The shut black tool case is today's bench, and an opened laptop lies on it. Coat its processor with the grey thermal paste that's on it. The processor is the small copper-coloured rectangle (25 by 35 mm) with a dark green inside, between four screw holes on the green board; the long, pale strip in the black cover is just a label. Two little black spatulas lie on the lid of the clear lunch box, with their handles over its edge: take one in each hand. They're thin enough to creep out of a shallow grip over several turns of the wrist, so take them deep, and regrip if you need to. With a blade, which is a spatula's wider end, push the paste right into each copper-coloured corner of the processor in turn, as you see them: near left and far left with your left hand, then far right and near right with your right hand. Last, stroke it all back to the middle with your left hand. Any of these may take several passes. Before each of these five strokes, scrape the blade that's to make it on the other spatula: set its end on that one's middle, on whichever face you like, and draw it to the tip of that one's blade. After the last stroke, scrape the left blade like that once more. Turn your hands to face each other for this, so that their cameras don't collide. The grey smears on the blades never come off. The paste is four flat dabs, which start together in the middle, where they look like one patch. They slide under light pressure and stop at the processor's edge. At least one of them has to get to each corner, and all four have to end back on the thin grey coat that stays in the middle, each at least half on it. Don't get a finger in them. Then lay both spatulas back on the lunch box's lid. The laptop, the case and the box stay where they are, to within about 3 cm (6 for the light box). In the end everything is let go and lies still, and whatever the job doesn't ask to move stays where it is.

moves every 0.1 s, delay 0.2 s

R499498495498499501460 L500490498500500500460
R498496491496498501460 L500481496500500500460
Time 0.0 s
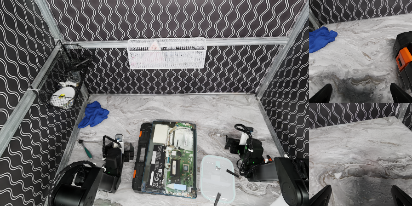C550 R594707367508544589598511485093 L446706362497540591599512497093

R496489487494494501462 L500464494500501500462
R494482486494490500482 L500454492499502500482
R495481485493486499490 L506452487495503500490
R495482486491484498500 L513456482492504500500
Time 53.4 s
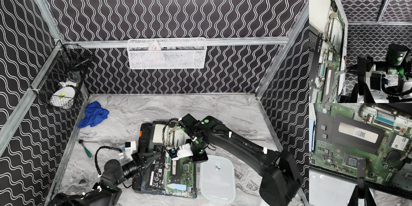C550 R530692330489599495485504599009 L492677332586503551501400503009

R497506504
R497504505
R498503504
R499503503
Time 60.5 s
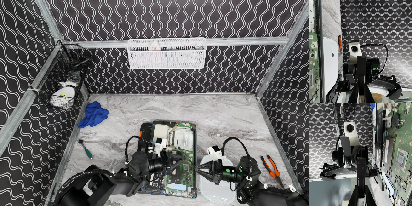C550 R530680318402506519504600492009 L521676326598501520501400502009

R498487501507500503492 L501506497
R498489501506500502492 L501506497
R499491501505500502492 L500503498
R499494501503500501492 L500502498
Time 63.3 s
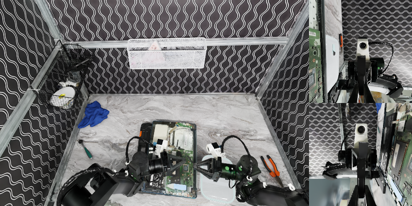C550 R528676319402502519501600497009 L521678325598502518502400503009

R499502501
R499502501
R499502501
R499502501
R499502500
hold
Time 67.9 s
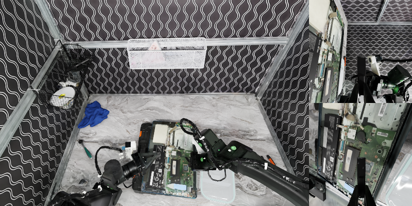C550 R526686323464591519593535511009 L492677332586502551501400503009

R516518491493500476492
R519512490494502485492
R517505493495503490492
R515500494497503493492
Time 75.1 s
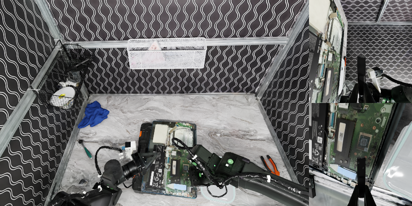C550 R528685309467593519594532508009 L492677332586502551501400503009

R487460517507492551492
R487464522509490547492
R489467524511489545492
R491469523512489541492
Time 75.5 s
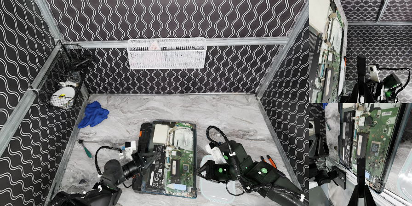C550 R531678314430568523570571502009 L492677332586502551501400503009

R492471521513490537492
R492474517512490532492
R493476515511491528492
R494476512511492524492
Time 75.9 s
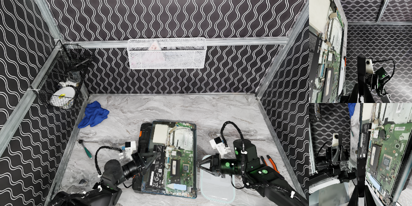C550 R532677321411540524542591503009 L492677332586502551501400503009

R495476510510494522492
R495477507510494520492 L511501492500505500491
R495479505510495518492 L522502484500510500491
R494480502509495516492 L538503472500516500491
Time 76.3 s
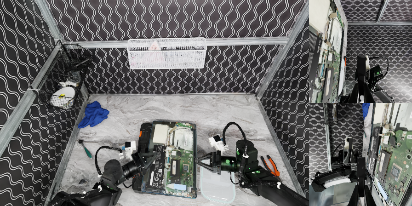C550 R531677325405521522522597503009 L492677332586502551501400503009

R494481499508496515492 L548504466499521500491
R495485498505496513492 L551502468500521500491
R496491498502497511492 L549498476501520499491
R492496496500497508492 L541494487502514498491
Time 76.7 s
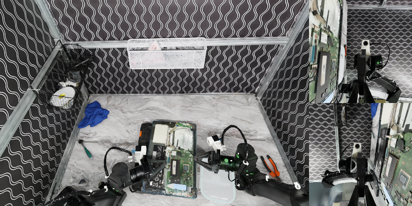C550 R530677327403509521509600501009 L503679322594504535503400504009

R488499494498496505492 L534495495502510498491
R490496494500497504492 L521495500502506498491
R495494497503499503492 L511496502501503499491
R499494500505500502492 L505497502
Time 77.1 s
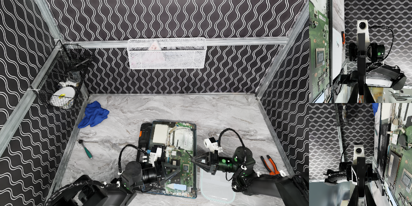C550 R527679326402504518503600494009 L516679317598503520503400503009

R499495500505500502492 L504497501
R499496500505500502492 L504497501
R499496500505500502492 L504497501
R500496499504500501492 L503498500
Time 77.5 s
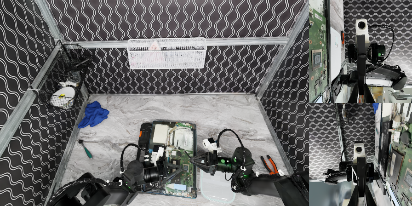C550 R527678326402504517502600493009 L517679318598503520503400503009

R500496499504500501492 L502500499
R500496499 L502502499
R500497499 L501502499
L501502500
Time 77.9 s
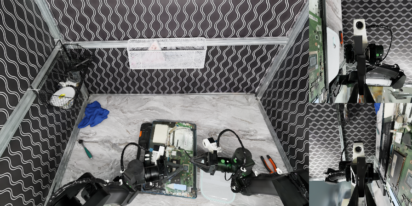C550 R527678326402502518501600495009 L517677318598502519502400502009

hold
L500502500
hold
hold
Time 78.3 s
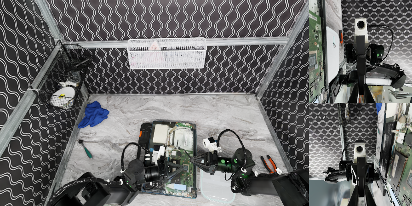C550 R527677326402501518501600497009 L518678318598502518502400502009

hold
hold
hold
hold
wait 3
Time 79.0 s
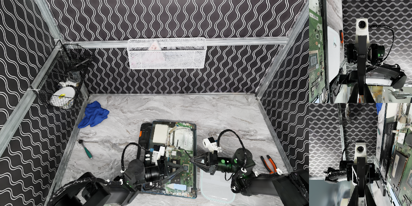C550 R527677326402501518501600497009 L518678318598502518502400502009

hold
L502500502
L505499504
L506498505
L506497505
L504498504
L503499503
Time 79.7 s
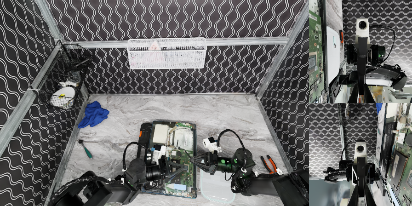C550 R527677326402501518501600497009 L519678318598503518502400503009

L501500503
L500499503
L500499503
L500499503
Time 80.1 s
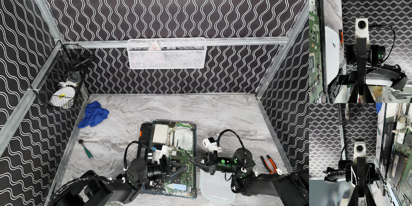C550 R527677326402502518501600497009 L520678319598503517502400503009

L500499503
L500499502
L500499502
hold
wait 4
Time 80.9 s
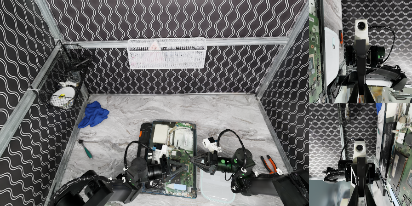C550 R527677326402502518501600497009 L520678319598503518502400503009

L501500501
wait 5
L502501501
L503500501
L502500501
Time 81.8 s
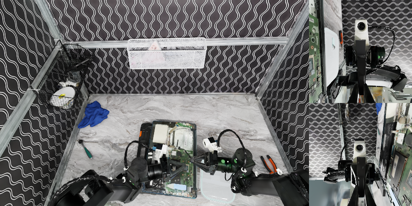C550 R527677326402502518501600497009 L520678319598503518502400503009

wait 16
L501499500
L500499501
L499499504
L497499507
L496499510
R498500498 L495499510
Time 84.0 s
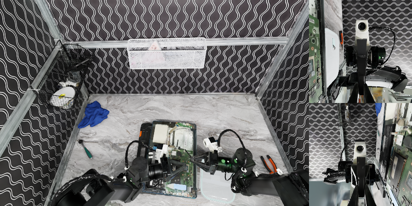C550 R527677327402502519501600497009 L521678320598503518502400503009

R498500498 L494499511
R498500498 L493499513
R498500498 L493499516
R498500498 L492498517501496499491
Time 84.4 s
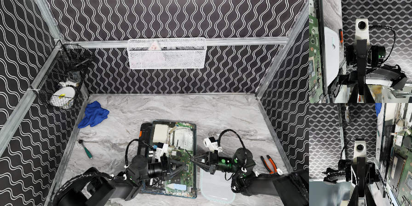C550 R527677327402502520501600497009 L521678320599503515502400503009

R498500498 L492499518501496499491
R498500497 L491498518501496499492
R498500498 L491498518501496500491
R498500497 L491497518501496500491
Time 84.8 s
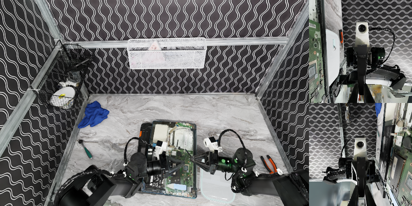C550 R527677327402502520501600497009 L519678323599503514502400503009

R498500497 L491497517500496500491
R498500497 L491498517500497500491
R512499500500503500492 L489508511500498504491
R525499503500507500492 L486518505500499509491
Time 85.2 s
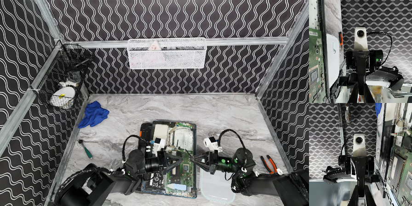C550 R527677327402502520501600497009 L518677326599502515501400502009

R545498508500515500492 L487524499506500516491
R562499521499524499492 L488525493513503522491
R563501524497526499492 L490519489521507524491
R558503523496525500492 L491518489525509526492
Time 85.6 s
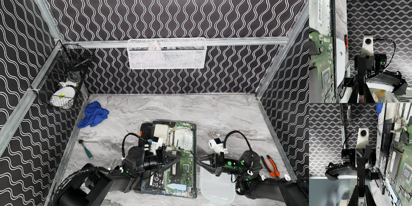C550 R535676325403501523500600499009 L515681328598510516510400501009

R545506519495520500492 L490522488526512528491
R538507517495517500492 L488526487526513530491
R525505514496513500492 L487526486528516531491
R516504512497511500492 L486525484529519532491
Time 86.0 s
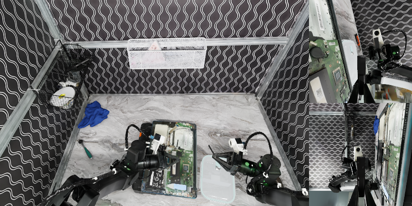C550 R551675329409501541501600500009 L514682328595527513529408474009

R510505511497509501492 L484523485530524533491
R510505511497509501492 L481521485531527535491
R510504512497509501492 L481518486532532535491
R510504513497509500492 L480520485531536537491
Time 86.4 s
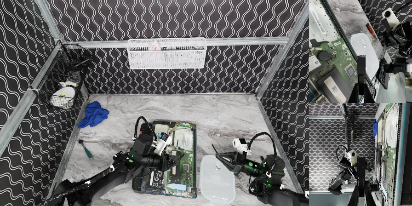C550 R554675329410501543501600499009 L514684326587549509544431443009

R510503512497509500492 L480522486528541537492
R508503511497508500492 L479522486526543537492
R506501508499506500492 L480519487522546536492
R503500505500503500492 L481516486520548535492
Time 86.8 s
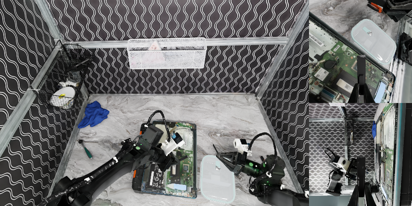C550 R555676330411502546500600497009 L514683327571571504534470411009

R502499503 L484514487516550534492
L484513487512551533491
L485513488508549531492
L485513488504548529492
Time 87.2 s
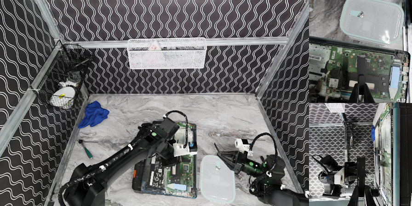C550 R556676332413502550500600495009 L517684327547588497495499400009

L485514488501545527492
L486513490498543525492
R499498500 L487513491497537521492
R499498500 L488512492496532518492
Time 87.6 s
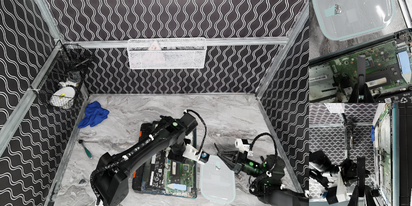C550 R556677332413502550500600495009 L522685329524597493451506413009

R499497500 L485515491494523514492
R500498500 L484517490494515510492
R500498500 L481515488493509509492
L482511489494505508492
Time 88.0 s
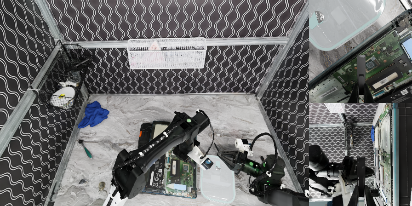C550 R556676332413502550500600495009 L525688331512599491428502431009

L484508490494503507492
L484508489494502507492
L484508489493501507492
L484508489493501507492
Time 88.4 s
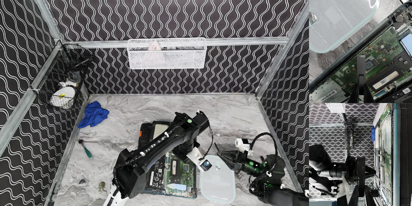C550 R556676332413502550500600496009 L525689331510599491425501434009

L486507490494501506492
L489506492495500505492
L494504495496500503492
L497502498
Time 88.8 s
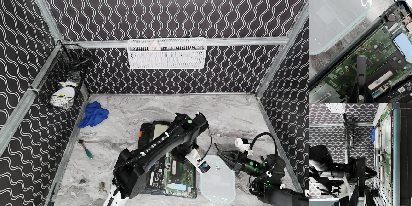C550 R556676332413502550500600496009 L522690329506599487424496435009

hold
L502498500
L502498500
L502498500
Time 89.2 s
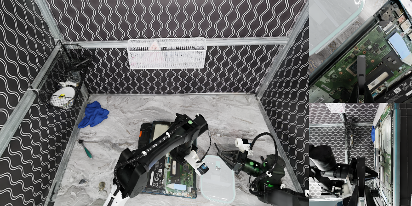C550 R556676332413502550500600496009 L521691327502599484424492436009

L502498500
L502498500
L502498501
L502498501
L501498501
L501498501
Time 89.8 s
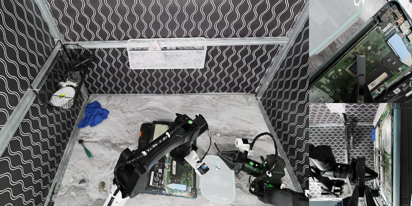C550 R556676332413502550500600496009 L521691327503599484424492436009

L501498501
L501498501
L501499501
L501498501
L501499501
L499501504
L497505506
L497508506
L496512504
L497512501
L498510501
L499506501
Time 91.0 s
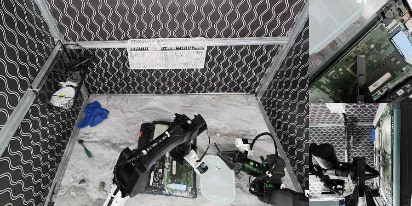C550 R556676332413502550500600496009 L520694328503599484424492435009

L498507501
L496507502
L496507503
L495506504
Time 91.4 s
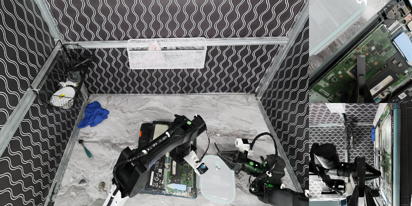C550 R556676332413502550500600496009 L521694328505598483424493435009

L494506506
L493506508
L493506509
L492507510
